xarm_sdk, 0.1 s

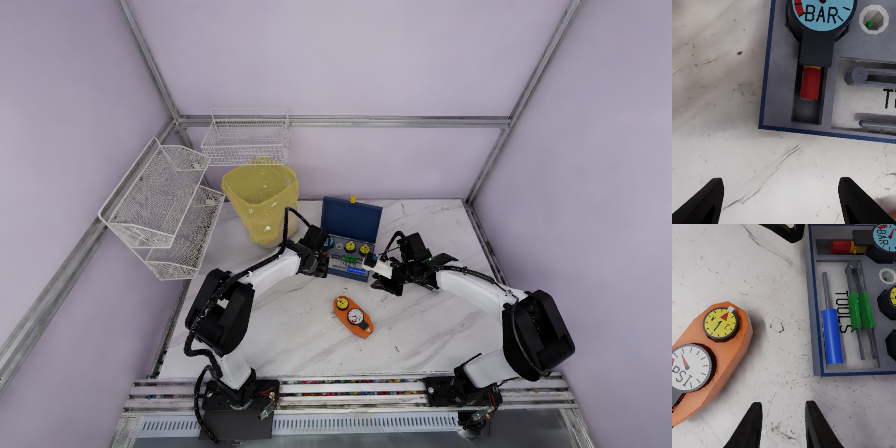R 289 -83 109, 21 59 -78, 96 -29 4, 28. L 359 124 82, 41 -5 -91, -17 -98 -2, 72. Camera -128 64 901, 64 -2 -77, -2 -100 2
right.set_servo_cartesian([288.9, -82.5, 108.8, 177.2, -39.0, 74.9])
right.set_gripper_position(251)
left.set_servo_cartesian([359.4, 124.1, 82.0, -178.6, -24.5, -10.6])
left.set_gripper_position(656)

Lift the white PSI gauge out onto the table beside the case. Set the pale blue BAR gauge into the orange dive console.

right.set_servo_cartesian([245.1, -69.3, 109.2, 179.6, -36.5, 72.5])
right.set_gripper_position(268)
left.set_servo_cartesian([400.6, 97.4, 104.2, -183.1, -31.2, -20.1])
left.set_gripper_position(646)
